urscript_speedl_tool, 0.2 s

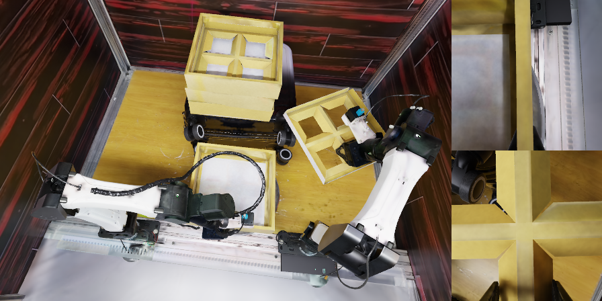R 360 642 342, -18 86 48, 93 -1 36, 45. L 24 758 143, 55 83 -6, -10 0 -99, 8. Camera 914, 1 89 46, 100 -1 0

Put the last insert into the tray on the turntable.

speedl(in_tool([-0.001, 0.001, 0.001, -0.01, 0.03, 0.01]), a=5) # right
rq_move(143) # right
speedl(in_tool([-0.004, 0.000, 0.002, 0.00, 0.00, 0.00]), a=5) # left
rq_move(255) # left
